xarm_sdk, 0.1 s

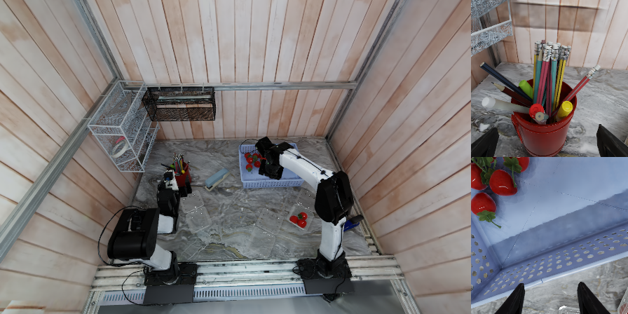R 386 -127 127, 25 -6 -97, -36 -93 -4, 53. L 377 316 130, 98 6 -17, 7 -100 4, 94. Camera -125 51 900, 63 -2 -78, -3 -100 -1
right.set_servo_cartesian([386.1, -127.4, 126.7, -177.7, -14.7, -21.9])
right.set_gripper_position(477)
left.set_servo_cartesian([376.7, 315.6, 130.3, 168.6, -79.8, 15.3])
left.set_gripper_position(850)

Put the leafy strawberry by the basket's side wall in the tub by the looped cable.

right.set_servo_cartesian([438.1, -89.5, 114.6, -174.9, -17.1, 0.7])
right.set_gripper_position(486)
left.set_servo_cartesian([376.8, 315.6, 130.5, 168.6, -79.8, 15.3])
